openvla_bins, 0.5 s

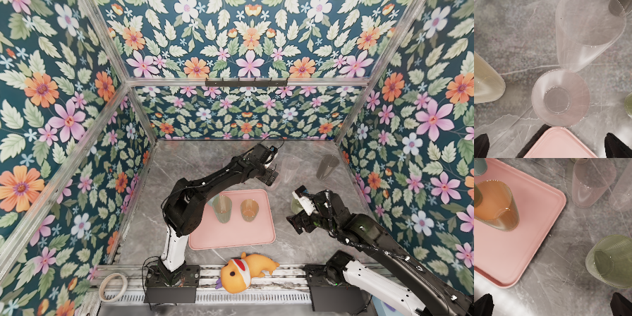R 234 207 737, -38 6 92, 82 -45 37, 92. L 131 62 882, 45 12 89, 72 53 -44, 93. Camera 888, 0 -63 -78

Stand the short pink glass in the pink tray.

137 129 125 131 130 132 255 135 133 127 127 131 131 255
